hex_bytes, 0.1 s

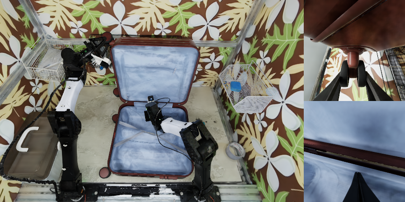R 0 810 561, -18 59 79, 97 -1 23, 0. L -228 418 707, 78 -33 53, 2 86 51, 46. Camera 899, 1 79 62, 100 -1 0

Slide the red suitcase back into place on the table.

7FD7FD7FC807800802FFF7FF8007FB8037F6801937
